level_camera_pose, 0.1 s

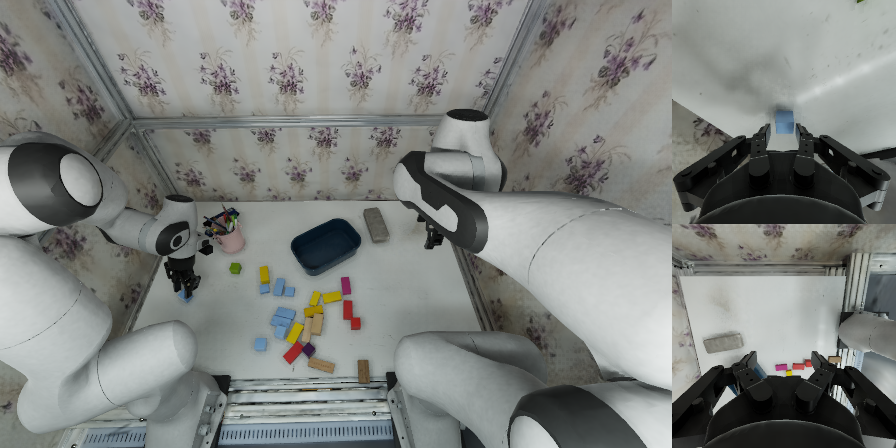R 239 586 457, 2 100 -3, 1 -3 -100, 85. L -491 851 422, -21 90 -39, 88 0 -47, 40. Camera 895, 1 77 64, 100 -1 0
R560646364502600497501497400085 L377713356479590461588500453040

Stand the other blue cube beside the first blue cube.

L378700355479590461588500452040
